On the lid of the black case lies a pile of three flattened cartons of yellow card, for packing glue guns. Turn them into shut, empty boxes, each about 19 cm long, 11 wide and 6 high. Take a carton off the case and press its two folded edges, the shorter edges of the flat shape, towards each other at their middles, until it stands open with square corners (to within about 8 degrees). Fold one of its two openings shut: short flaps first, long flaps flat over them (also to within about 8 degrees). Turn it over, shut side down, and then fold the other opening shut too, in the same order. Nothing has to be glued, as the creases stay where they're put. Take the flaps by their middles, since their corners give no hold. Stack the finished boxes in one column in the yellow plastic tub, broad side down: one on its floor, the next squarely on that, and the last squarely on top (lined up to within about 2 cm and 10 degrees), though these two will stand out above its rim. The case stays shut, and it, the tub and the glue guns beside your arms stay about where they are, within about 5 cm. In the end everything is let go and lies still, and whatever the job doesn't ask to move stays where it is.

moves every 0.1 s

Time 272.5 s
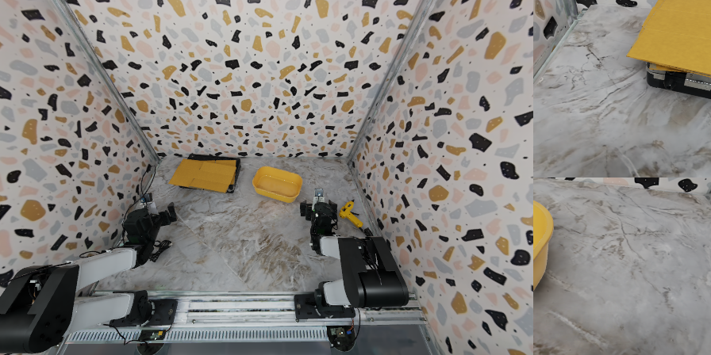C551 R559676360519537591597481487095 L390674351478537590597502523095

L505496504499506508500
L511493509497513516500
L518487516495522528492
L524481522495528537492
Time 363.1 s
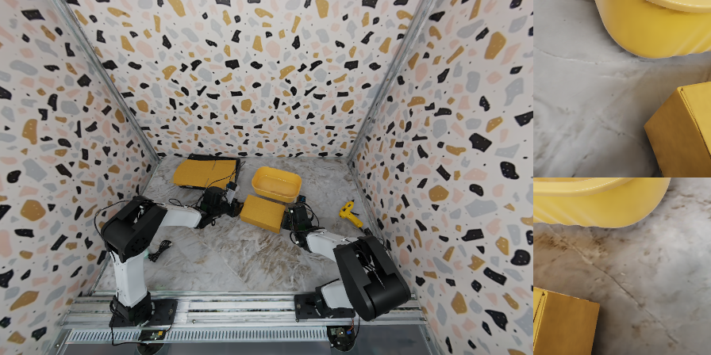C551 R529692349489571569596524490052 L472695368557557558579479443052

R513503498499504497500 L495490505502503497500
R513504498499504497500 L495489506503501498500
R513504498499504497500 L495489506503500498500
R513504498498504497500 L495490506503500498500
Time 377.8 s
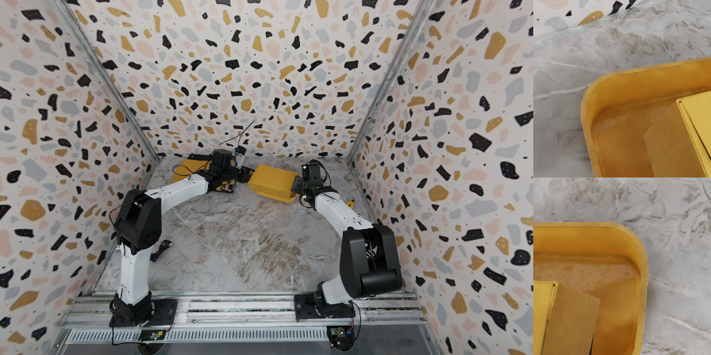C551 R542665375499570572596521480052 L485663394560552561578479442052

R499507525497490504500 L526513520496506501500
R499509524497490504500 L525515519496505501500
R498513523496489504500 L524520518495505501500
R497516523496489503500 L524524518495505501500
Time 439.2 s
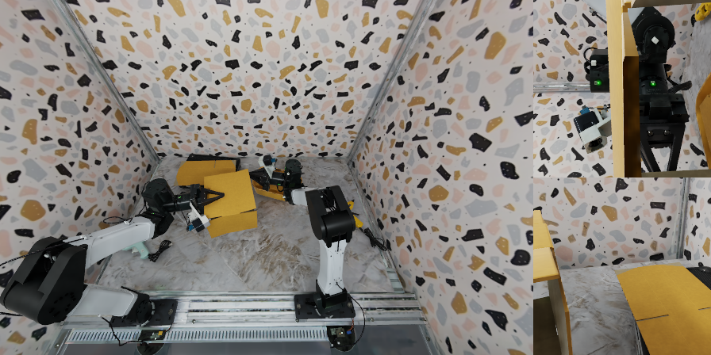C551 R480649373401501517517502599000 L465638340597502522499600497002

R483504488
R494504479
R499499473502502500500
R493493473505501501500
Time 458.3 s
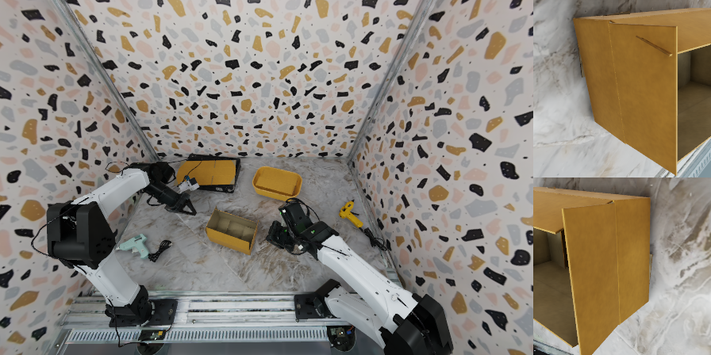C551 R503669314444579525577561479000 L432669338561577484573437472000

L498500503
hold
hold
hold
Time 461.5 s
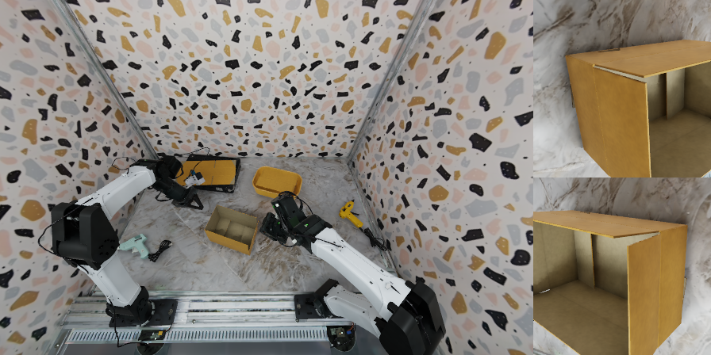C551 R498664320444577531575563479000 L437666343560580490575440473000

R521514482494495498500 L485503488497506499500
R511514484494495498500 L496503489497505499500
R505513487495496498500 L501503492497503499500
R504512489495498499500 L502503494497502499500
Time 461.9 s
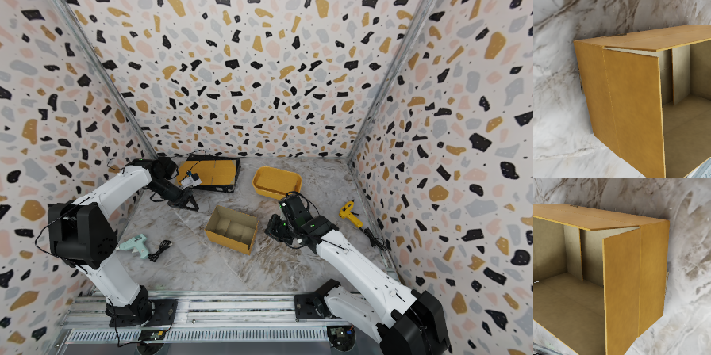C551 R501664319444577529576562481000 L434666341560579488574440470000

R504512490495499499500 L502503494496501499500
R505512490495499499500 L502503494496501499500
R504509492496499499500 L502503495497500499500
R502504495 L502503497
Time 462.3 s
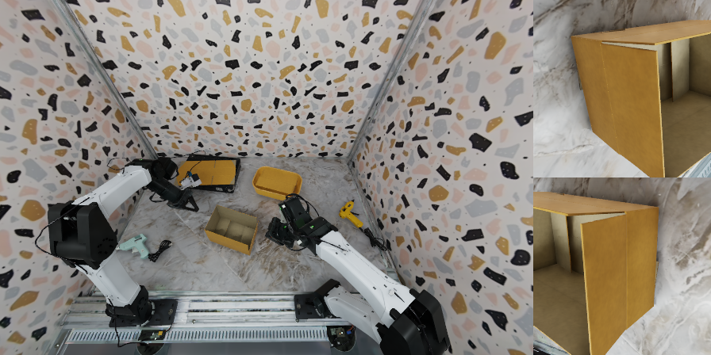C551 R502667316444579525577561480000 L434666341560579487574440470000

L502503498
L502503498
L502503498
L501503498
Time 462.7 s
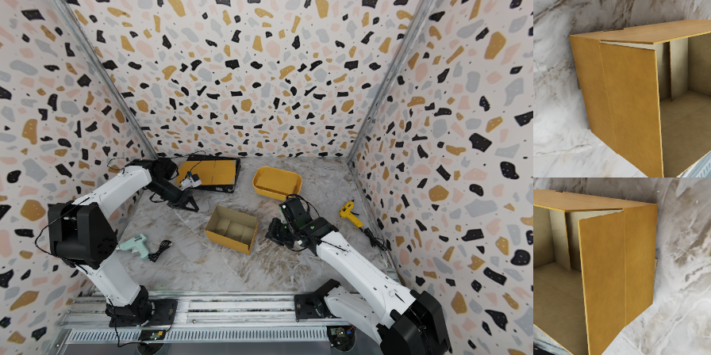C551 R502667316444579524577561480000 L434666340560579487573439470000

L501503499
L501502499
hold
hold
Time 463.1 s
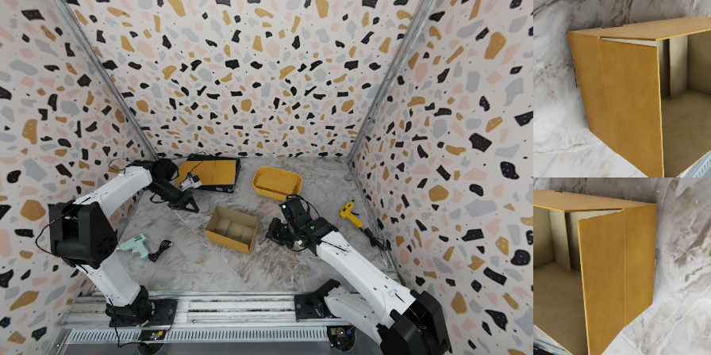C551 R502667316444579524577561480000 L434667340560578486573438471000

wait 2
R498509501 L500508501
R497518501 L501517501
R494527502 L502526500
R490529505 L504530502
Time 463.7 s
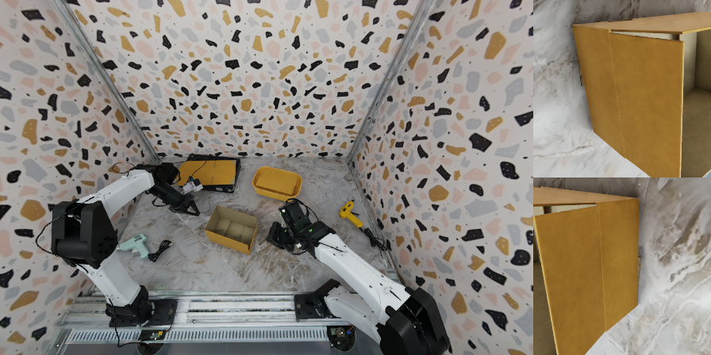C551 R503674314445581522578559479000 L434672338560578484573438473000

R485520509 L506523503
R482510513503502502500 L509514504503500500500
R475499518504502502500 L518505502504500500500
R469496520504503502500 L524501498503500500500
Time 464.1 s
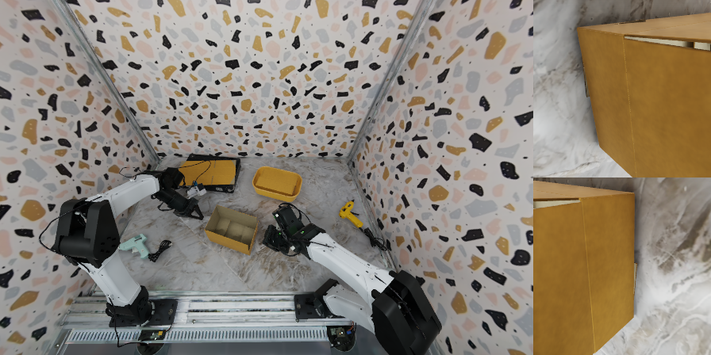C551 R498681314445581520579558479000 L438678337560578483574438473000

R463494522504503502500 L531500494
R459490527505503503500 L534497493503499499500
R460496527505504503500 L532501495504498499500
R463504525505504503500 L530505497506497499500
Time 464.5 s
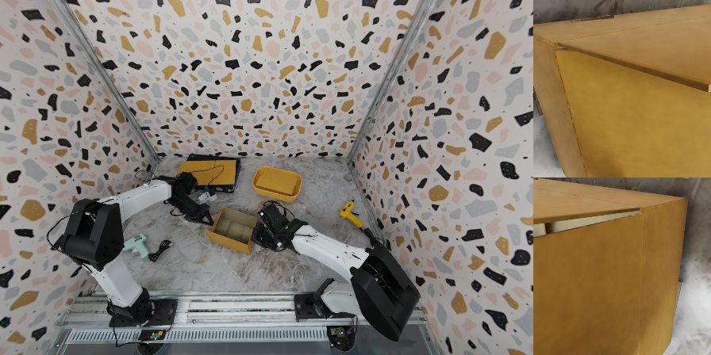C551 R488683318446582519579557480000 L448682332559578480574438473000

R470513521505504503500 L523512500506497498500
R476518519505504503500 L518517503506497498500
R482511517505504503500 L511509508507497498500
R488506513504503503500 L508502511507498498500
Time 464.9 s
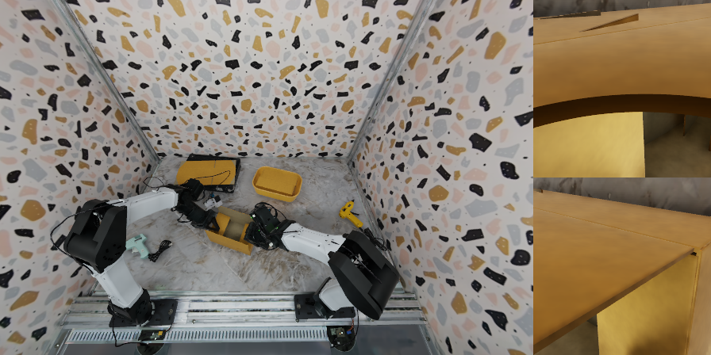C551 R482687322444580522578560480000 L453688330560578480573437475000

R493492507502503501500 L505487512507499499500
R496480505 L503474511507499500500
R496462504 L502455510506500501500
R495444504 L502438510506500500500
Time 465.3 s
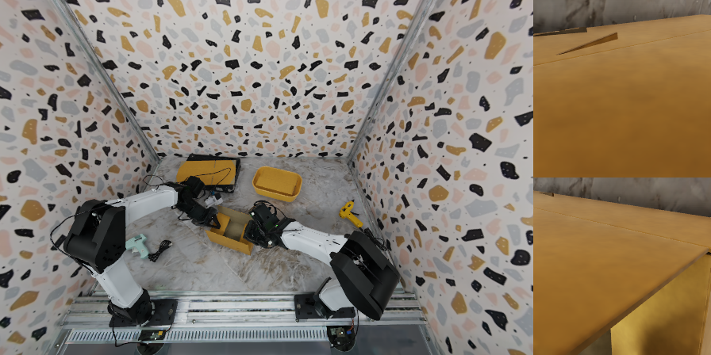C551 R482685322445581522578559479000 L454685331561577481573437475000

R493442500502502501500 L505435512506500500500
R492451493 L506443511504500501500
R487472478498502498500 L514461518
R481484470498502497500 L520476525
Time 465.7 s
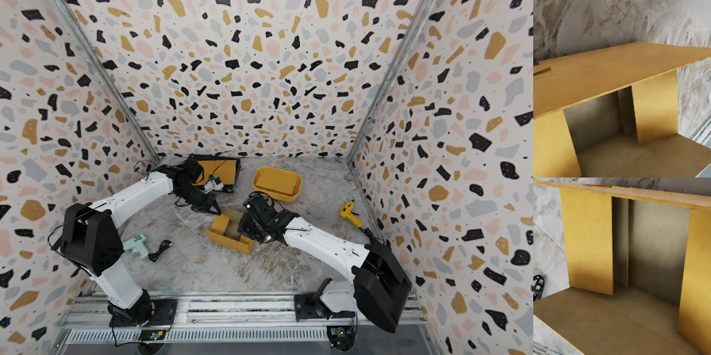C551 R477668319442578523577562482000 L458666339562577486572437470000

R473491464499503498500 L528493535499499503500
R467492466500505499500 L532503539498499504500
R465496477501506501500 L532508533499499504500
R464502488502508501500 L532511526501499503500
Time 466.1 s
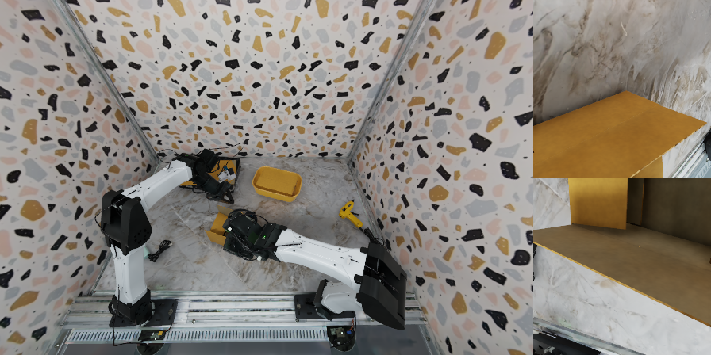C551 R468669305444581520579559484000 L469667350562577484572436472000

R469510503502508501500 L525514512501498503500
R471512510502508502500 L521515506502498503500
R478503513503506504500 L513509507504498502500
R482494511504505505500 L506505509505498502500
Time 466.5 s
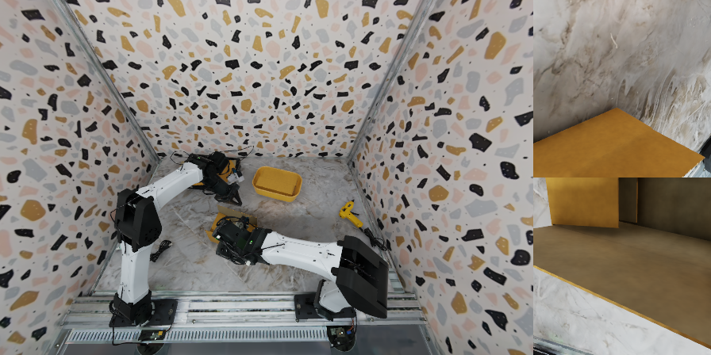C551 R463675304448583520581556480000 L476671350561577482572436473000

R485488509504504505500 L501504510504498502500
R487489507504503504500 L499504509503498502500
R488490506503503504500 L498504508503499502500
R489491506503502503500 L498503508504499502500
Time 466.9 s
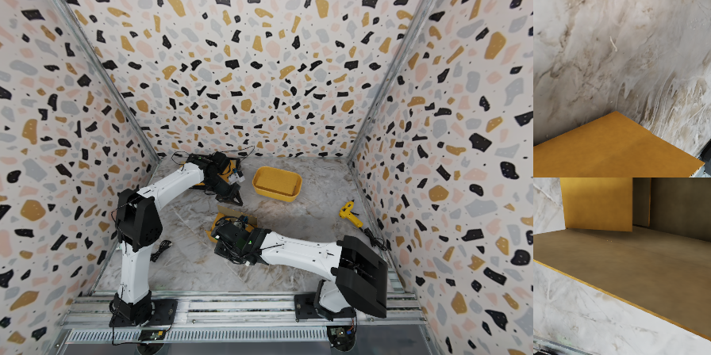C551 R461674305446581523579558480000 L477672351561577482573437473000

R491493505502502503500 L499502507504499502500
R495496504 L499500506503499501500
R498500502 L499500504
hold
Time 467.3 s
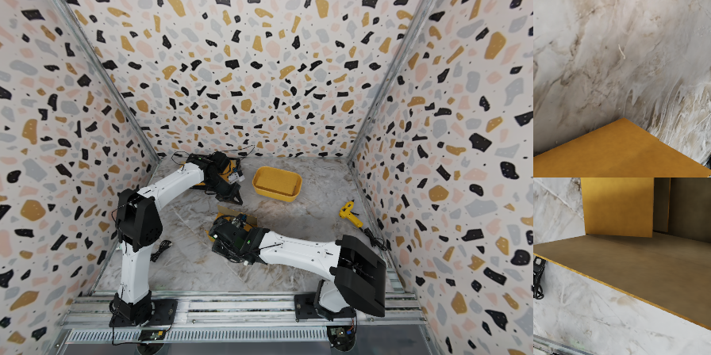C551 R460672307445579525577560480000 L476672352560579485574439472000

hold
hold
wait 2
R499506502 L501505496
R498513505 L502511492
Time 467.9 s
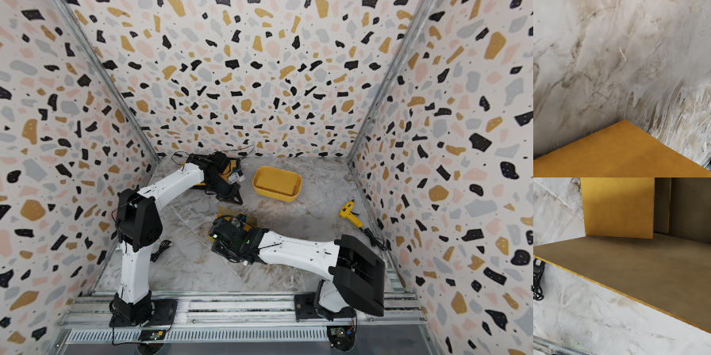C551 R459673307444579525577561480000 L476674352560579485574439472000

R501516515 L499514481
R506518524 L497509473
R512517530 L494497470504500498500
R515516532 L494487470506501497500
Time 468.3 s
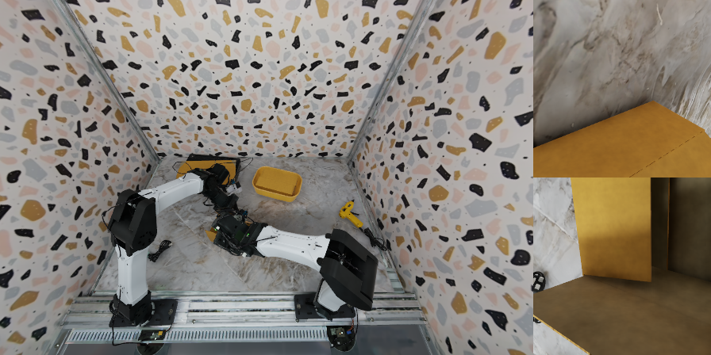C551 R460676315445579527576561477000 L473682343557580481576439476000

R516520526500496499500 L493490473507501496500
R516524522500495499500 L492498475506501496500
R515529513500495499500 L492509480504501498500
R513532507499496499500 L494514485503501498500
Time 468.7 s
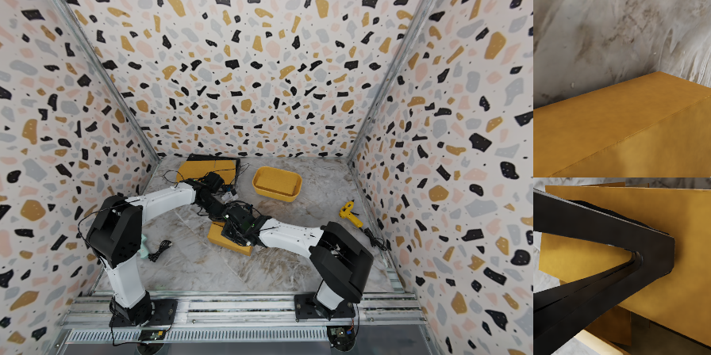C551 R463681324444579527576561478000 L470685335559579483575439474000

R510529501499496499500 L498510493503501498500
R507524498499496499500 L500506495504501498500
R506517497499497499500 L500507496
R506514496499497499500 L500507496
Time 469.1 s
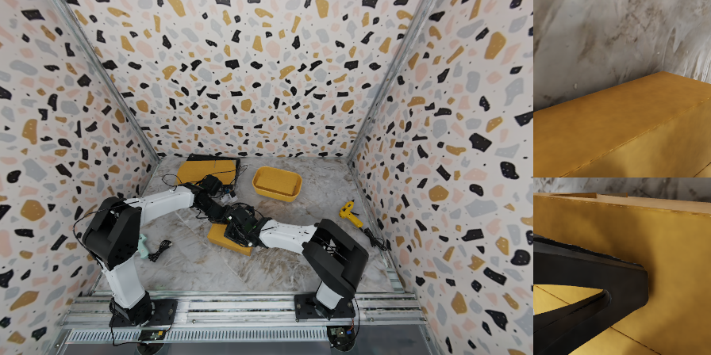C551 R464686325444578527576561479000 L469686335561578485573438473000

R506503496498498499500 L499499496
R507494496498498498500 L498490496
R513485495498498498500 L493481497
R518476494498498498500 L489472498
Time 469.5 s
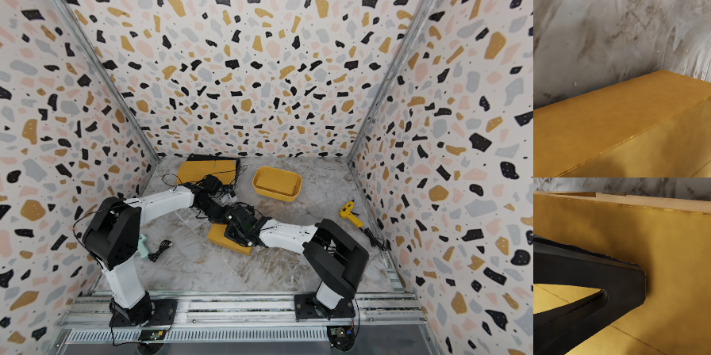C551 R465685324445579526577560479000 L469686335560578485574438474000

R528476494502498496514 L480471501507500501514
R535480494505499494507 L471471506513499499507
R547494494511500486514 L460480509525497499514
R559510493515502479508 L454491510534496499508
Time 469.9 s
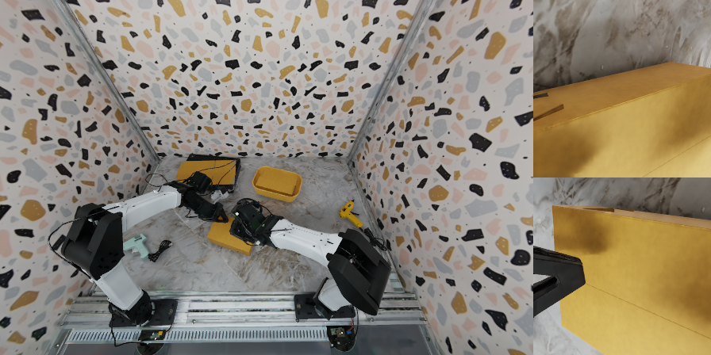C551 R473677324447578533578560484013 L459681335560580496576442470013

R570521494520504471523 L450500515545494499523
R576523497524505468517 L450500526555493498516
R572518498526505468523 L453496535558493498522
R568514501526505469515 L454496538557492501515
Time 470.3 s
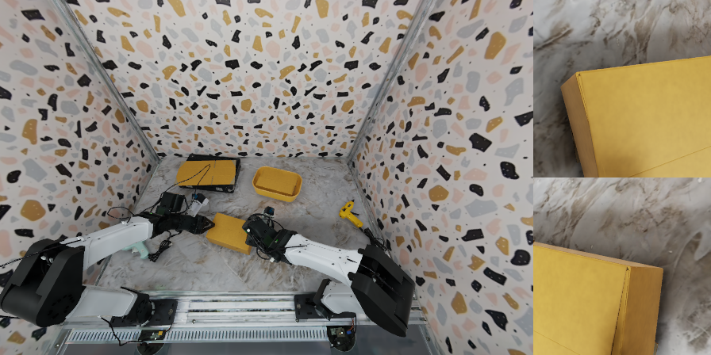C551 R490682323467580550590543491039 L445684334561574529577453456039

R556510503522505474513 L461495537547492502513
R545506505519504480506 L475483533542496501506
R529501505513503487500 L486478528532498502500
R518499504509501492500 L496476521524500501500
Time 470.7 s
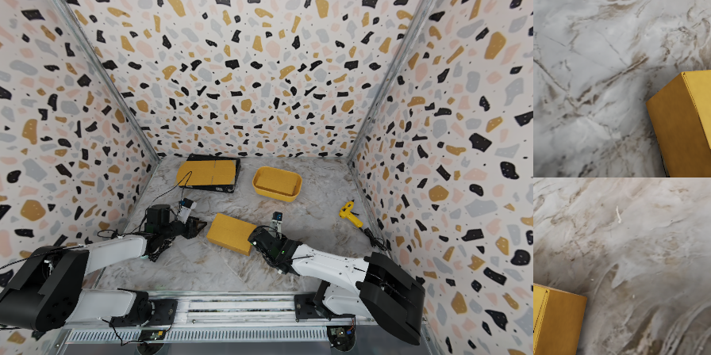C551 R504684324486574566597525494051 L433688341555561557582471451052

R510498502505500495500 L501478515517501500500
R508500500503500497500 L501484509512501500500
R508502498502500497500 L500489505508501501500
R508502498 L500491503507501501500
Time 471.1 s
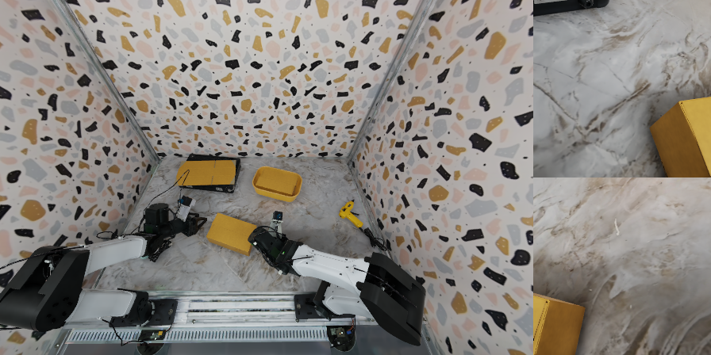C551 R504683325487572568597523494051 L433685343555556561582476448052

R507503498 L500493503505501501500
R505502499 L500494502504501500500
R502501499 L500494502
L500496501
